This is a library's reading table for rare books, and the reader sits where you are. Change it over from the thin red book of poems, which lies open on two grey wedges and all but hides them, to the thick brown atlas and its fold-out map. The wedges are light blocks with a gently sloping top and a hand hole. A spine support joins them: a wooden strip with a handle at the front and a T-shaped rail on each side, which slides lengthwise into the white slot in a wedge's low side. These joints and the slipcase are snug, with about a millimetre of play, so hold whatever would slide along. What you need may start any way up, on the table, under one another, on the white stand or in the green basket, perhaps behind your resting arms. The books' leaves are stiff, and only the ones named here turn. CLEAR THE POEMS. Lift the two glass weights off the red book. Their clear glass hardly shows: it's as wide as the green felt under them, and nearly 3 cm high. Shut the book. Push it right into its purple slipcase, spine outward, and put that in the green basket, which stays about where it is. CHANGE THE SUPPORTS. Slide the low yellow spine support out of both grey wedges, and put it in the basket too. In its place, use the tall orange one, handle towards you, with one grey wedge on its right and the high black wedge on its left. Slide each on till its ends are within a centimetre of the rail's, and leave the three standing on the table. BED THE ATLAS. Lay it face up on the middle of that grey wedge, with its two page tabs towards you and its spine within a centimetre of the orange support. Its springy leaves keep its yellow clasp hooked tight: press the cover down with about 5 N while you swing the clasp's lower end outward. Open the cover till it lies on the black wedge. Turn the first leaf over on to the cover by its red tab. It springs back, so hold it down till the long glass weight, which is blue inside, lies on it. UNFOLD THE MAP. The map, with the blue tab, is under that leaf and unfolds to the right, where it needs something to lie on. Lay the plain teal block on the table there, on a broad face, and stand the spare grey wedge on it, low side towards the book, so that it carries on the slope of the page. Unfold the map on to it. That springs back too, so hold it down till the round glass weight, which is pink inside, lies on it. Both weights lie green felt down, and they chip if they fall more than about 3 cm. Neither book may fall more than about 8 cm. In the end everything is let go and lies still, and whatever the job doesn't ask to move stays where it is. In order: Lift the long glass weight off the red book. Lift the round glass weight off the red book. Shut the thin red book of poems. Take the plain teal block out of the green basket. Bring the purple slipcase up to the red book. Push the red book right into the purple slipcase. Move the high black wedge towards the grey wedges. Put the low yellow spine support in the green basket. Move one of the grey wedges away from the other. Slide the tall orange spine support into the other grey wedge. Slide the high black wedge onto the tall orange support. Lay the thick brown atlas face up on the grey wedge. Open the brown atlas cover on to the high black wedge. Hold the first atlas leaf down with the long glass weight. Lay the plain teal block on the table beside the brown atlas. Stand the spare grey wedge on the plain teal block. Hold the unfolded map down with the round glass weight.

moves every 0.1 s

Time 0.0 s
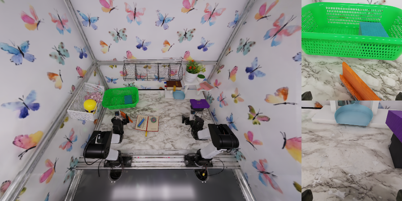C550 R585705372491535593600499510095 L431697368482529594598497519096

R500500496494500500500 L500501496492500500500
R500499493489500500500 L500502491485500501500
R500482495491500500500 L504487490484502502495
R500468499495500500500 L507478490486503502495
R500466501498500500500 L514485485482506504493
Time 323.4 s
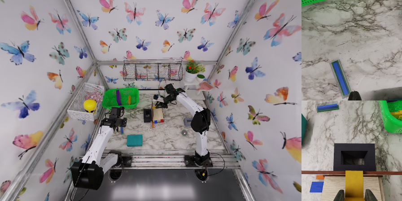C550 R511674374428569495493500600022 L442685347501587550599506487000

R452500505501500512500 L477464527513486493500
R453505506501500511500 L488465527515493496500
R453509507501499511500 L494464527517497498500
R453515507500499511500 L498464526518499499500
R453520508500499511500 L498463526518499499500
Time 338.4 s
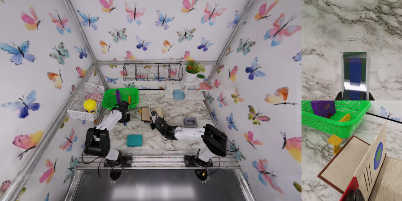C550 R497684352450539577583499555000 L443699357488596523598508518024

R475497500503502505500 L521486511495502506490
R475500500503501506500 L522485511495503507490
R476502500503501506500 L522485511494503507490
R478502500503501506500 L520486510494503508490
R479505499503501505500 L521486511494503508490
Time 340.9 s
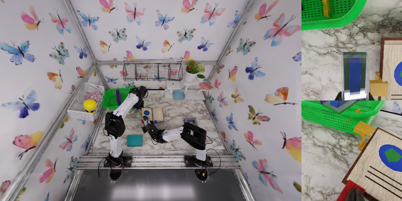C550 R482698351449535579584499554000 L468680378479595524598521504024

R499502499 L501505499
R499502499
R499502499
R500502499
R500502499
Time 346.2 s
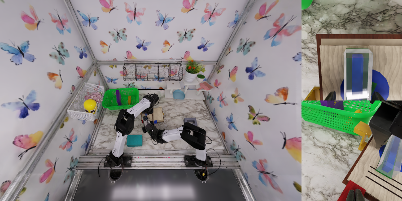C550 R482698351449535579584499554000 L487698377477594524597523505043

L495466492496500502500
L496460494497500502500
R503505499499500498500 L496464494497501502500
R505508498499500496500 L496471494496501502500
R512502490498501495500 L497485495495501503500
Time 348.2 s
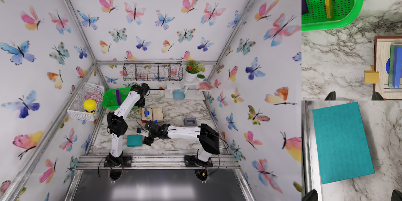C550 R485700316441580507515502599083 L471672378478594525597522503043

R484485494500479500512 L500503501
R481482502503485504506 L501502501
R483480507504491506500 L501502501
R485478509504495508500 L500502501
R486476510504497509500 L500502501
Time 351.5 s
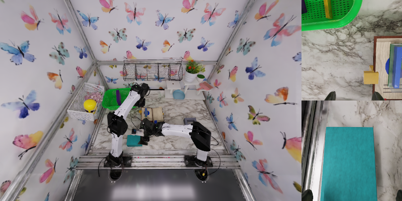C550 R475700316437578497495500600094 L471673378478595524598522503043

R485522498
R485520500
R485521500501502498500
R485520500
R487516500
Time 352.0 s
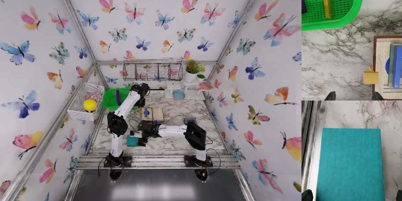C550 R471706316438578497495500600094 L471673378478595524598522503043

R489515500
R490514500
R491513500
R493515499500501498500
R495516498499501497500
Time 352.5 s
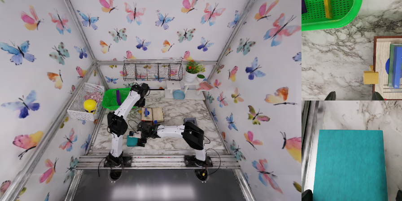C550 R470708316438578497495500600094 L471673378478595524598522503043

R496517498499501496500
R496515497499501497500
R497513497500501497500
R497511497
R497511498
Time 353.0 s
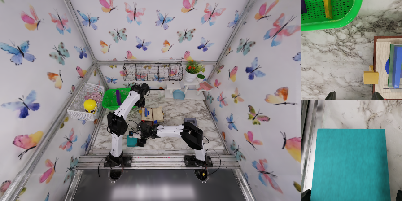C550 R469710316438579496495500600094 L471673378478595524598522503043

R497511498
R497511498
R498510498
R499506500
R500502501
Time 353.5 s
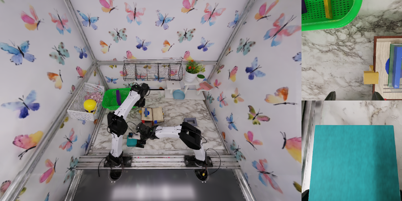C550 R469713315440580497495501600094 L471673378478595524598522503043

hold
hold
hold
R500499501500500500460
R500499500500500500460
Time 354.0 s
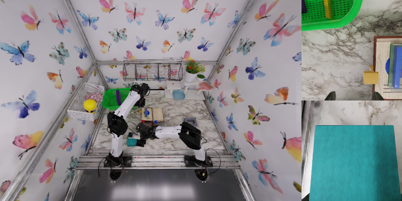C550 R469713315440580497496500600080 L471673378478595524598522503043

R500499500500500500460
R500499500499500500460
R500499500499500500460
hold
hold
hold
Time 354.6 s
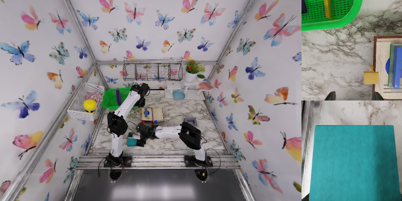C550 R469713315441580497496501600080 L471673378478595524598522503043

hold
R507491499499500498490
R514482497498500495490
R522473499499503496490
R528464501500505499490
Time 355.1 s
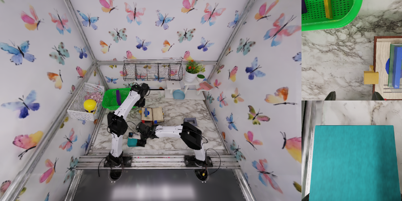C550 R471710314444583496497503600080 L471673378478595524598522503043

R543462506502511502490
R556467511503516504490
R570479510502520501490
R574485510502522499490
R573486510502524499490
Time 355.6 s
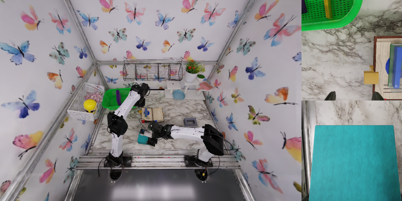C550 R495701315445583507516502599080 L471673378478595524598522503043

R574486511502525499490
R576489513502527499490
R577492515502529498490
R577496517501532498490
R576497518501533497490
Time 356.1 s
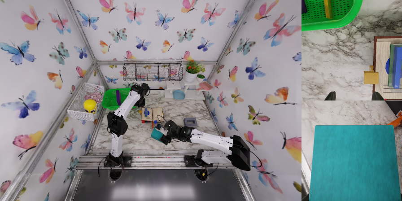C550 R520696319449583524545502589080 L471673378478595524598522503043

R573498521502535498490
R570497524502536499490
R560493537505537502490
R550488549507538503490
R538491559507539503490
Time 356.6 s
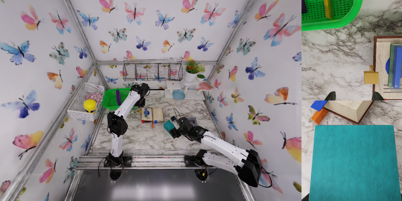C550 R545693333467581548583501555080 L471673378478595524598522503043

R528491565507539502490
R517490570507536503490
R512488572508535503490
R505491566508528503490
R499495558508522503490
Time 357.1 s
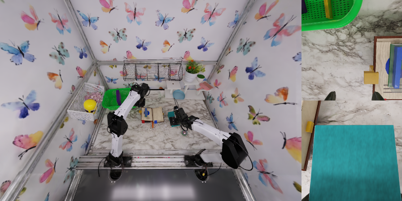C550 R550695357489582556598501518080 L471673378478595524598522503043

R493499549507514502490
R489501544506509502490
R489500538506506501490
R491500533507504501490
R495502524506503500490
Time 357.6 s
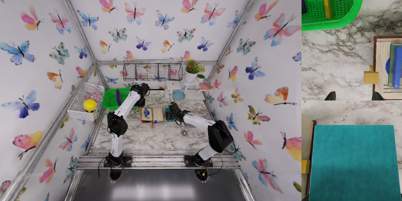C550 R544700370492582556599502511080 L471673378478595524598522503043

R498506519506503499490
R501508513504503499490
R504509510503503498490
R504503508504503499490
R504499508506503499490
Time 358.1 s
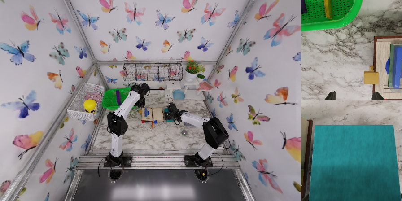C550 R543705372493583556599502510080 L471673378478595524598522503043

R504501508506503500490
R505505508506503500490
R506511505505502499490
R507515503503502498490
R507514503503502498490
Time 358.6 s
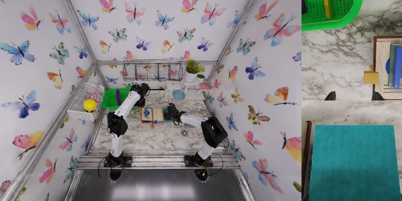C550 R543708373492582557599503510080 L471673378478595524598522503043

R507512503503502498490
R508510502503502498490
R508509501502502497490
R508506502502502497490
R508504502503502497490
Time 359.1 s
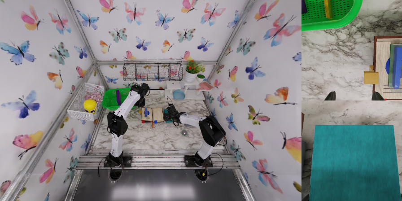C550 R543711373492582557599502510080 L471673378478595524598522503043

R508502502503502498514
R508501502503502498513
R508501502503502498512
R509502500502502497500
R508502499501502497500
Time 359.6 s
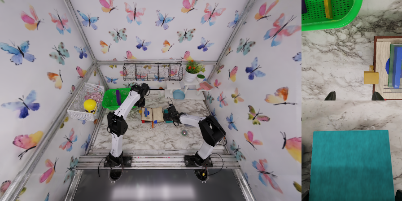C550 R544712374493581558600502509091 L471673378478595524598522503043

R506501499
R503499499
R502500499
R502500499
hold
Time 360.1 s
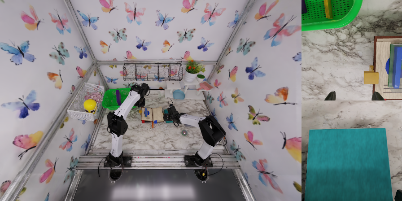C550 R544712374495581559600500508091 L471673378478595524598522503043

hold
hold
R503496490498500498500
R506493480495500496500
R506482473495500496500
R504474471496500497500
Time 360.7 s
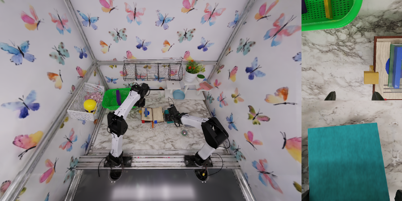C550 R547708370498582558600498507091 L471673378478595524598522503043

R500470470
R498469471497499500500
R497476474496496501500
R496480479496493501500
R502488486493483499495
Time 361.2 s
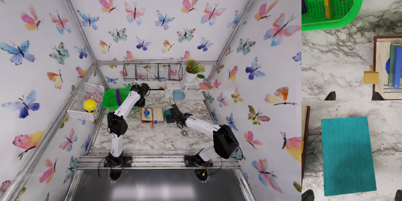C550 R548698362498582557600497509091 L471673378478595524598522503043

R508495491490473498495
R517499495488466495491
R523501496487463493494
R521501494487459492491
R520499495488457492493
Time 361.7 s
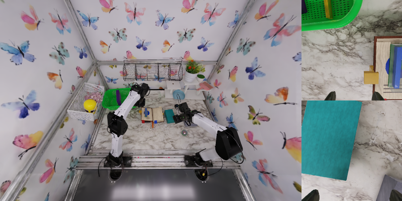C550 R561698361490590543591491541078 L471673378478595524598522503043

R522501495487457491490
R523505494486457491494
R524507493484456491491
R525506493484456491493
R527506494484455491490
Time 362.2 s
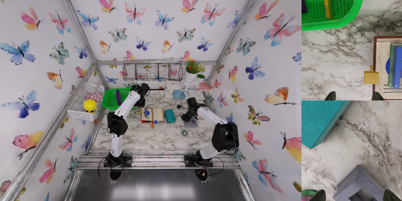C550 R575699362490596526567487573065 L471673378478595524598522503043

R528506493483455491493
R529506493483455491490
R530507494483456491493
R527507494485460492492
R525507495486464493495
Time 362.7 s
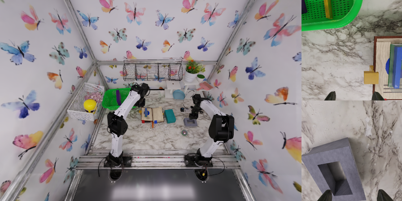C550 R592701365499600507521494598049 L471673378478595524598522503043

R516507496488472496495
R510507498491478499500
R502506496492486501500
R498504494493491502500
R495503494494495503500
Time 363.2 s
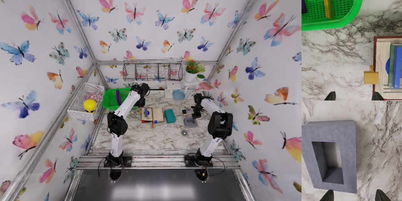C550 R597702366503600502501498600046 L471673378478595524598522503043

R494502494495496503500
R494503494495497503500
R494503494495498503500
R494503495495499503500
R494502496496499503500
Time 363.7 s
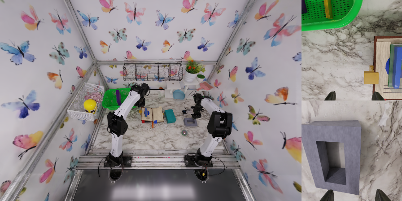C550 R597702365503600499499501600046 L471673378478595524598522503043

R495501497498499503500
R497500498
R498499499
hold
hold
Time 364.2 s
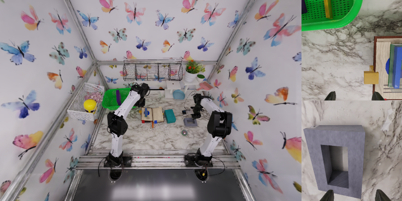C550 R596703364500600497498503600046 L471673378478595524598522503043

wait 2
R498506504503500499500
R495512507505499498500
R495518506505500498500
R496520505504500499500
R498518506504500499500
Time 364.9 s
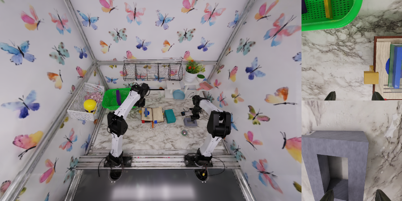C550 R595707364500600498497502600046 L471673378478595524598522503043

R500518506503501499500
R500514505
R500515504
R500516502
R500517501
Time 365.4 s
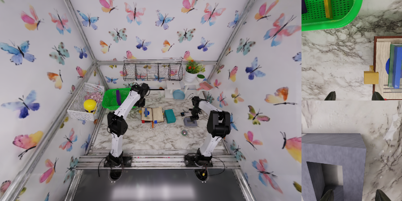C550 R595711365501600500497500600046 L471673378478595524598522503043

R500514501
R500513501
R500513501
R500513500
R500512499499501499500
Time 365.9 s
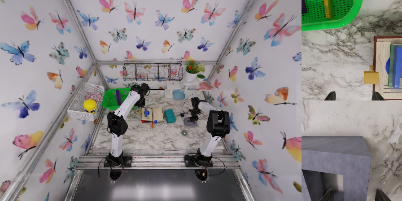C550 R595714365501600500497500600046 L471673378478595524598522503043

R500512498
R500510498
R500509498
R500508500499501499493
R500507500499501499493
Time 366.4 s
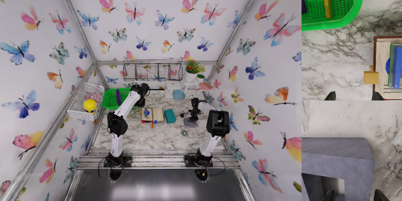C550 R595715364500600499497501600042 L471673378478595524598522503043

R500507500
R501505500
R500503500
R500502499
R500501500500500499492
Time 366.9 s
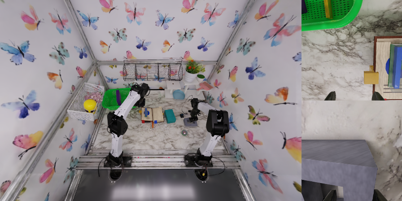C550 R595716364501600499498501600038 L471673378478595524598522503043

R501501500500500499492
R501500500500500500495
hold
hold
hold
R500500499499500500467
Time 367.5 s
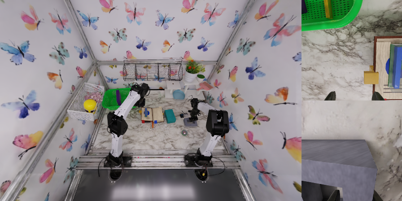C550 R595716364501600499498501600026 L471673378478595524598522503043

R500500499499500500467
R500500499499500500481
R500500499500500500481
R500500499500500500481
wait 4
R500485493496500500490
R500471486493500500490
R500453487494501500490
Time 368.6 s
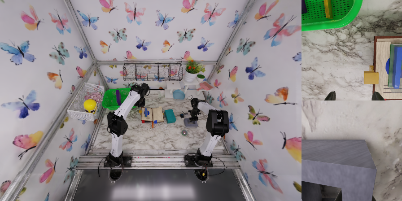C550 R595714362501600494498506600019 L471673378478595524598522503043

R500439493497501500490
R496437499501506500490
R492440502503510499490
R483457503503519499490
R476472505503526499490
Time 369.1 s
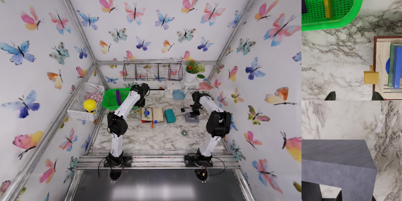C550 R591697365501600495508504600020 L471673378478595524598522503043

R470482505502533500490
R468486508502538500490
R467489510502542500490
R466492510501543500490
R465493509501544500490
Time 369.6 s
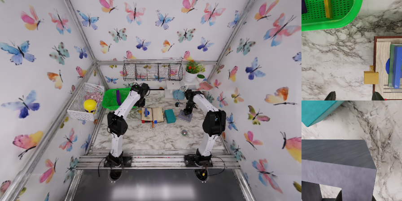C550 R579694368501600497544503590020 L471673378478595524598522503043

R465492510501545500490
R465492510501545500490
R465492510501545500490
R465493509501545500490
R464492509501545500490
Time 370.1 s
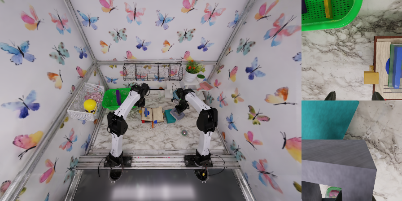C550 R563694373501600496584501554020 L471673378478595524598522503043

R467493509501541500490
R469493509502538501490
R475494507502532501490
R479494507502526501490
R484497508503519502490
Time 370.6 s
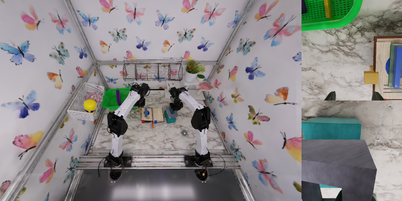C550 R552693376501600497598500518020 L471673378478595524598522503043

R486501510503514502490
R490505507502510502490
R492507506502507502490
R492504507504504502490
R493503508504502502490
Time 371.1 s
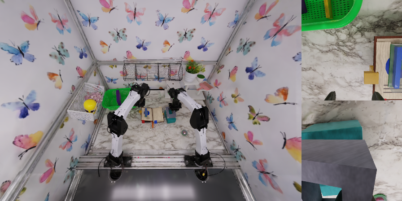C550 R551696376501600496600499508020 L471673378478595524598522503043

R492505510505501502490
R493509511506501503490
R494513508504501502490
R494512507504500502490
R494506507504500502490
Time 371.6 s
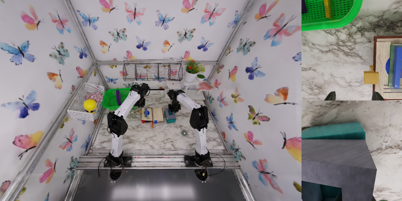C550 R550701377501600496600500507020 L471673378478595524598522503043

R496504505503500502490
R496502504503500501490
R497502503
R497502503502500501527
R497502503502500501527
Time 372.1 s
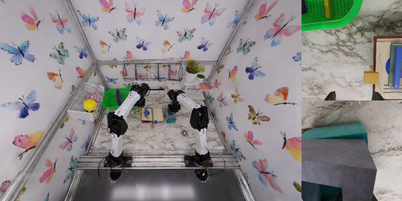C550 R550702376500600496600500507033 L471673378478595524598522503043

R497501504502500501523
R496499506503500501500
R496498505503500501500
R497498504
R498498502
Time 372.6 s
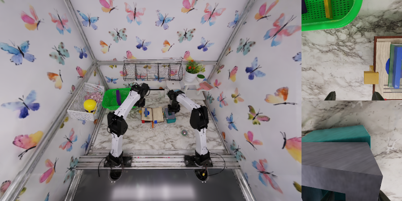C550 R549703377499600498600501507045 L471673378478595524598522503043

R500498502
R500498501
R500498500
R500498501
R500498501
hold
hold
R500498500
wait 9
R503484494498500499500 L513505503510503496496
R505469489495500498500 L526510507520505492500
R504460490496500499500 L534509498526508489491
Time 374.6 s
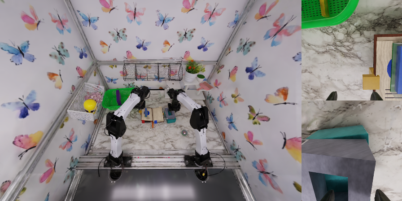C550 R549696378499600500600502507045 L472680375479594527598521501038

R504461490496500499500 L543495495532511486494
R505478492495496501500 L547487492536511483490
R504491495496493503500 L547487490537511483493
R515507493496483507500 L547491486537511483488
R526515491497474511500 L548492483536511482492
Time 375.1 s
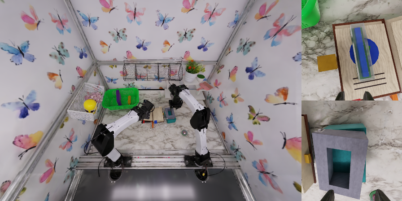C550 R550688377495600499599505515045 L486685363499582557599511487022

R538515485500468514500 L548490482536511481489
R540508486506465517500 L547486481535510479493
R534505481511462518500 L545484482534510479491
R528508478513460519500 L543483481532509479495
R524513474515459519500 L540484483529509479500
